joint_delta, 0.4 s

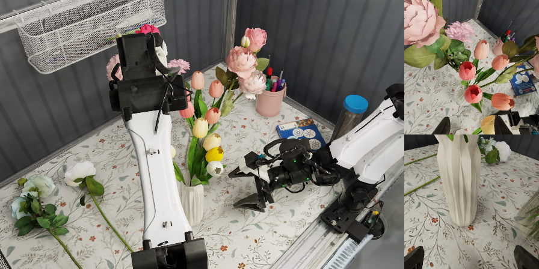R joints 45 70 10 39 -4 -3, 220 -61 106, 60 71 -37, 77 -64 1, 89. L joints -31 103 128 -65 21 0, 358 22 397, 42 -68 -60, -72 -65 23, 43. Camera -115 385 891, 50 -48 -72, -69 -72 0

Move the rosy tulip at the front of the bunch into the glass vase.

R498484505524488505501 L500497501502500501501
